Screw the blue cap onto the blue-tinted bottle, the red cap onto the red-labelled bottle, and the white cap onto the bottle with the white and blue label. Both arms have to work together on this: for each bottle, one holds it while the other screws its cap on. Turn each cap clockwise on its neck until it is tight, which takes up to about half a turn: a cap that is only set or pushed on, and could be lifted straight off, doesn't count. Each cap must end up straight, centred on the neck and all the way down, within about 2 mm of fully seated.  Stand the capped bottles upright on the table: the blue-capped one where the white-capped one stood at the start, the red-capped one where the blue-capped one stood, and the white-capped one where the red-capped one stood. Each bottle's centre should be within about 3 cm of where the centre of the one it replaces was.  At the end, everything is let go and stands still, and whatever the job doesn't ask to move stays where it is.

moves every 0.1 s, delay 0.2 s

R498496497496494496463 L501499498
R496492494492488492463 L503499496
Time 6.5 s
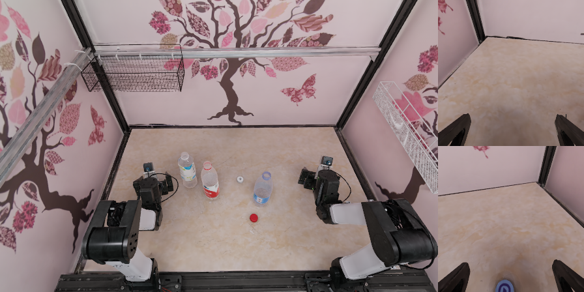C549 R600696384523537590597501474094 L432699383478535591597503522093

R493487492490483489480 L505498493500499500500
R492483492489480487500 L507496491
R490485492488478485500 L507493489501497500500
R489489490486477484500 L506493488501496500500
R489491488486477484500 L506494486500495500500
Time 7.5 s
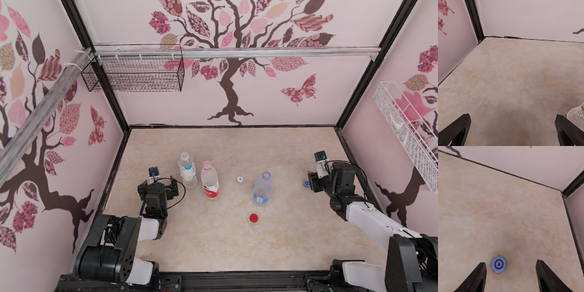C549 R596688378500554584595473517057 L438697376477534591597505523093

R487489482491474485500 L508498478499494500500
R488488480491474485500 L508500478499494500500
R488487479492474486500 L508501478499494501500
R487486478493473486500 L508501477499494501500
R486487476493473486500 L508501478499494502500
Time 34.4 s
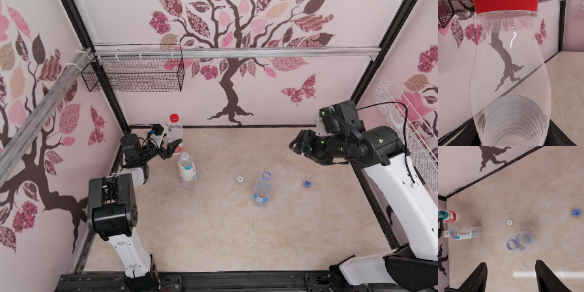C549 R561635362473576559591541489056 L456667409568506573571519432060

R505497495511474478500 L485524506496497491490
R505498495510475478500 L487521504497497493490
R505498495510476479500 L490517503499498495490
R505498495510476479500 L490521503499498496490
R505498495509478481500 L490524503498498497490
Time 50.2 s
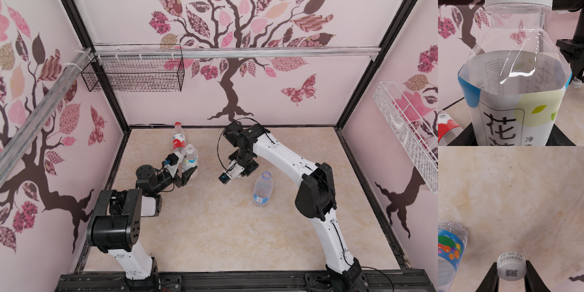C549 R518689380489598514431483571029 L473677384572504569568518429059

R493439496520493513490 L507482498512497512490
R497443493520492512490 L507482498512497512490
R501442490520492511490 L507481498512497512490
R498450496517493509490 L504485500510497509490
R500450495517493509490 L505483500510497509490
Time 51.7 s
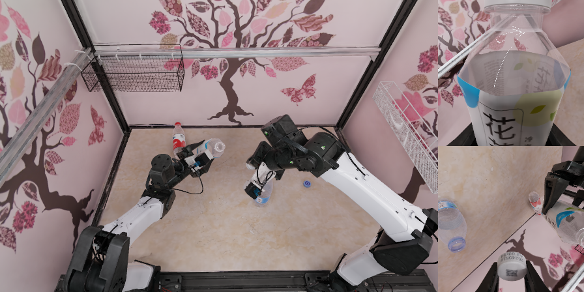C549 R524639354455577546425440528029 L493650378570500571553567448059

R488458507515495507490 L504486500506494511490
R489477511511498504490 L498493501504495508490
R488480513510499505490 L499492500504496506490
R488477513510499506490 L501487498505497504490
R488474513510499507490 L502483497506498503490
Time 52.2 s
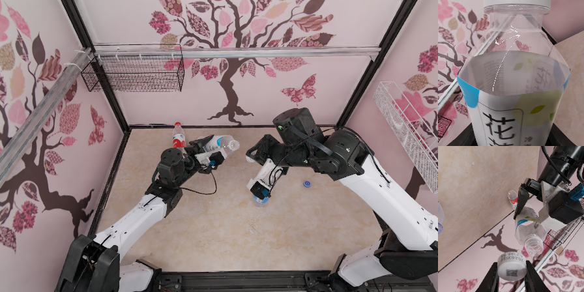C549 R521626351447568551426433511029 L499644377567503574545578456059

R488474513510499507490 L501481497506498503490
R489474512510499507490 L499482497506499502490
R492474510509500507490 L498484497505499501490
R494474508509500507490 L498486498504499500490
R494474508509500507490 L498487498504499500490
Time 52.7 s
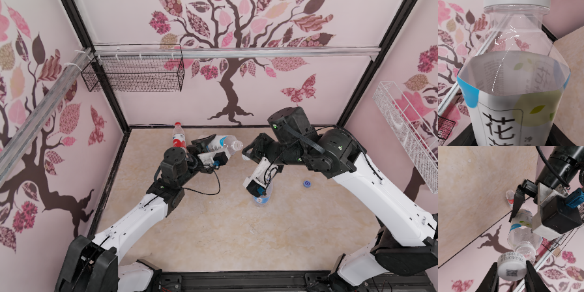C549 R519626353446567551426433509029 L500643376566504575542581458059

R495475508508500507490 L498486498504500500490
R495476507508500507490 L498486498504500500490
R496479507507500506490 L498487498504500499490
R497486505505501504490 L499492498
R499491503503501503490 L499497499
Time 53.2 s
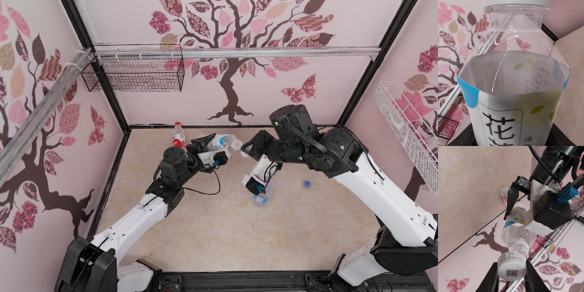C549 R518623354443563553428431505029 L500641376566503575542581460059

R500496502
hold
hold
R502502499
R502502499
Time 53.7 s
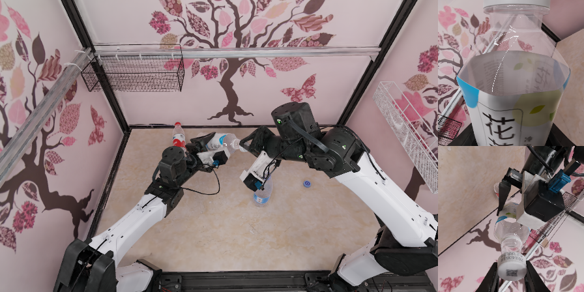C549 R517620355441558556431428503029 L500639376566502575542582461059

R502502499
R502502499
R502502499
R502501499 L500502500
L500503500
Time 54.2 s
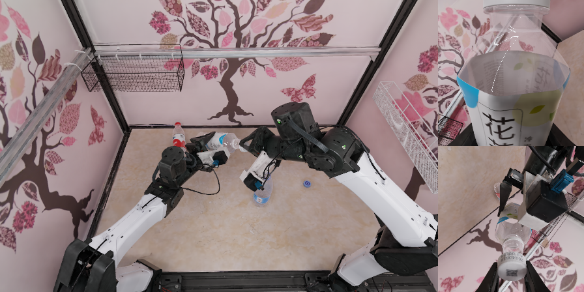C549 R517620355442559556431428503029 L500639376566501575542582462059

R501499499 L500503500
L500503500
L500503500
L500503500
R499500504499500499506 L500503500
R498498509 L500503500
R495499510 L500502500
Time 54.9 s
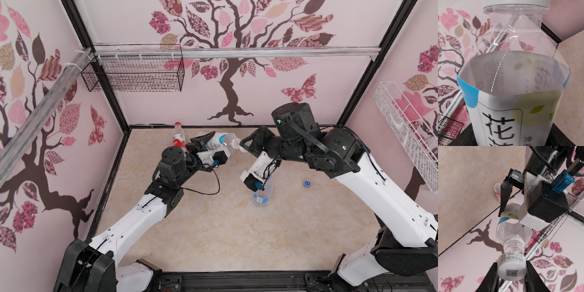C549 R517620355442559556431428503029 L500639376566501575542582462059

R492504511
R491510509
R491510509
R491509509
R490509510
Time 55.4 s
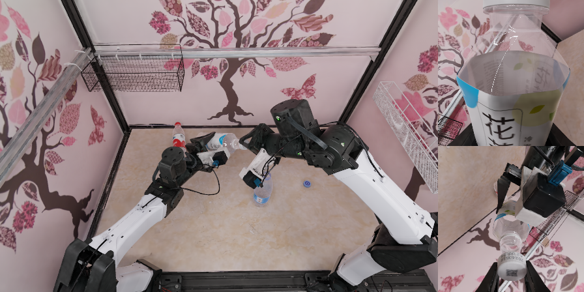C549 R517619356442559556430428504029 L500639376566501575542582462059

R489510511
R488512511
R487513512
R486514513
R486514514
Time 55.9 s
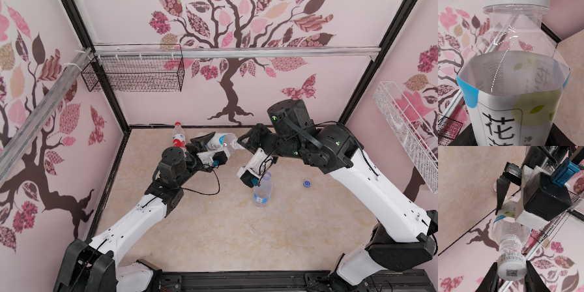C549 R515620358442559556430428504029 L500639376566501575542582462059

R485514514
R486513511499499500500
R488510509
R490509507493504505500
R490510506488509510500
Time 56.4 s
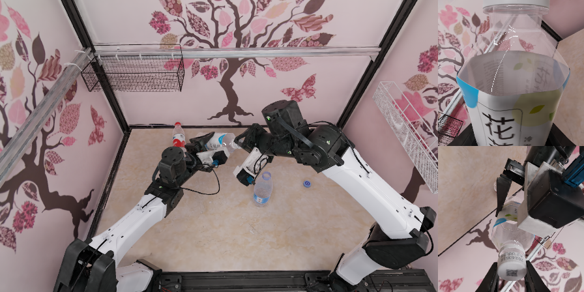C549 R514623360443559557430428504029 L499639376565501576543582462059

R490509506484513514500
R490510506482515516500
R490510506481516517500
R490510506481516517500
R490509505481516518500 L502499499
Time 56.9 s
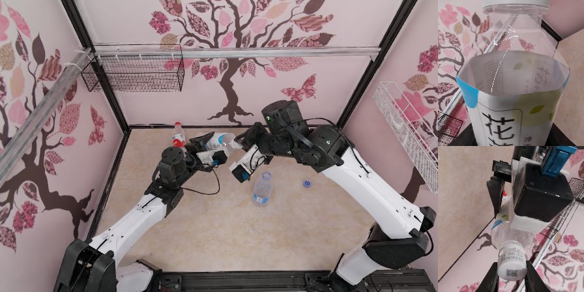C549 R514623361443559557441422522029 L499639376565502576543582462059

R490508505481516518500 L502498499
R490508505480517518500 L502498499
R491508504480517518500 L502498499
R491507504480517518500 L502498499
R491507504481517518500
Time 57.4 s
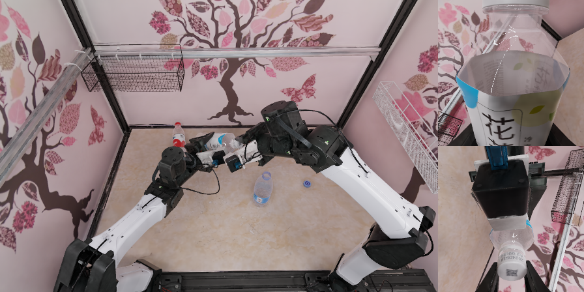C549 R514624361443559557463420546029 L499640376565502576543582461059

R492507505481517518500
R492507505481517518500
R492507505481518518500
R492506504481517518500
R492506505481518518500
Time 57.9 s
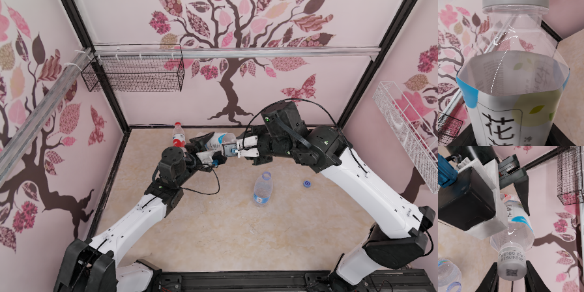C549 R514624361443560556494429570029 L499639376565501576543582462059

R493505505481518518500
R493505505481518518500
R492505505481518518500
R492505505481518518500
R492505505482518518500
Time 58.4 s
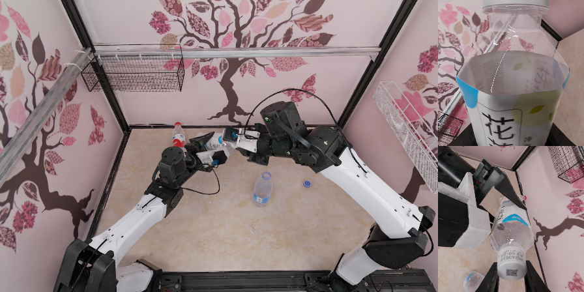C549 R514625361443560556524447582029 L499639376565502576543582462059

R492505505482518518500
R492504505482518518500
R492504505482518518500
R492504505481518519500
R492504505481519519500
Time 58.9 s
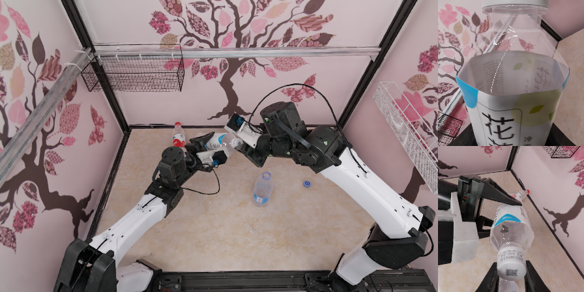C549 R514625360443560555550473582029 L499640376565502576543582462059

R492504506481519519500
R492504506481519519500
R492504506481519519500
R492504506481519518500
R492504507482519518500
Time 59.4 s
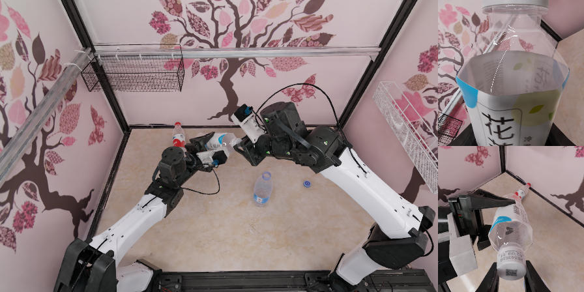C549 R514626360442560555570502572029 L499640376565502576543582461059

R493503507482519518500
R493503507481520519500
R495499505483519518500 L499497501
R498495503485518517500 L499496501
R498494503475528527500 L498496501
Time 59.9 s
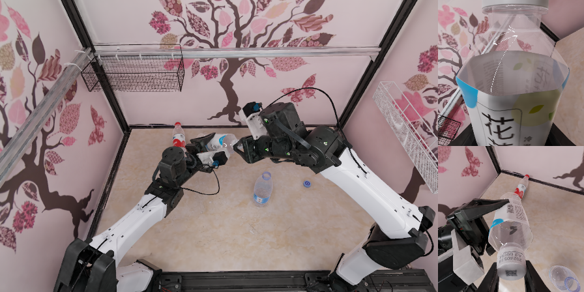C549 R514627359442562554579528554029 L500640376566503575541582460059

R498494504465538536500 L498496501
R497494505456547544500 L497496502
R497494507451552549500 L496496503501497499490
R496495507449555552500 L495496504501497499490
R496496507448555552500 L495497504501496499490
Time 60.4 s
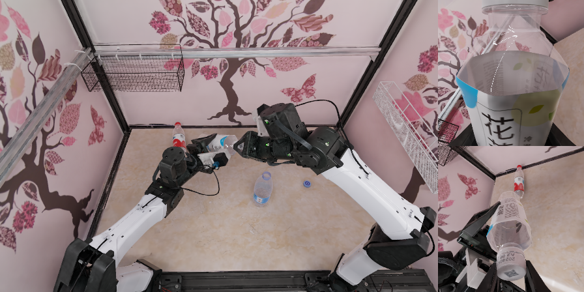C549 R514627357442562553577563511030 L501640375568503573540582459059

R501492504460543540500 L495497504501497499490
R507488500473531528506 L495497504501497500490
R507490499484519516500 L495498503
R507491500491512510500 L495499504
R507492501495509507500 L495499503
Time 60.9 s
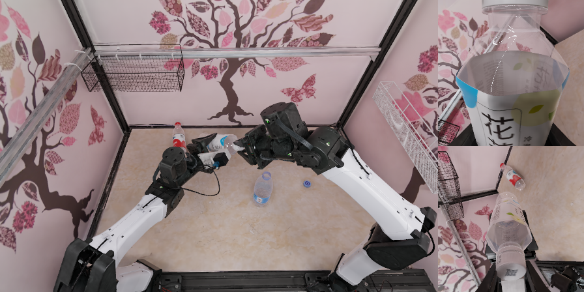C549 R513625356440561552535579449029 L501640375568502573541582460059

R506493502497507505500 L495500503
R506493502498507504500 L495500503
R506493502498506504500 L496500503
R506493502499505503500 L496500503
R506494502500504502500 L496500503
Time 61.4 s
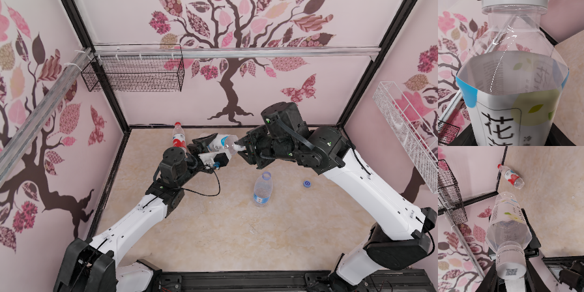C549 R513625356440561552529577444029 L501639375568501573541582460059

R506495502500503501500 L496502503
R506496502 L496503503
R505497501 L496503503
R505498501 L496505502498498500490
R505499501 L496506502498498500490
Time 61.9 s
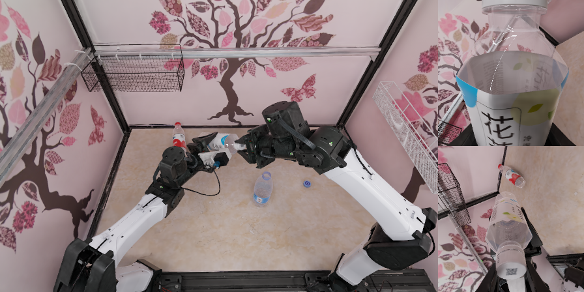C549 R513624356440560553525577441030 L501638375568500573541583462059

R505499501 L496506502498498500490
R505500501 L497506502497498500490
R505500501 L497506502497498500490
R505500501 L497506502497498500490
R505500501 L497507502497498500490
R504500501 L497506502497498500490
R504500501 L497507502497498500490
R504500501 L497506502497498500490
R505500501 L497507502497498500490
R504501501501501499527 L497507502497498500490
R504501501501501499527 L497507502497498500490
R500502500501499498516 L501507499
R486506497500494498500 L515507490498508501490
